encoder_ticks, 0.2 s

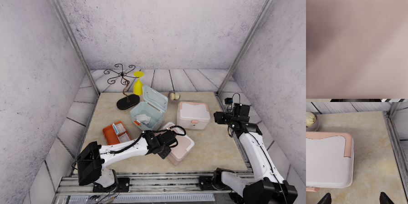R joints -10 62 57 -35 -5 -4, 329 -351 245, 76 -5 -65, -7 -100 0, 61. L joints -65 86 64 -47 -6 -16, 161 2 137, 25 -28 -93, -75 -67 0, 31. Camera -121 75 900, 65 -2 -76, -2 -100 1
1931,2758,2692,1647,1994,2001,61,1305,3027,2781,1513,1979,1865,31

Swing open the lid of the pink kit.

1931,2758,2692,1647,1994,2001,62,1307,3029,2820,1445,1982,1868,28
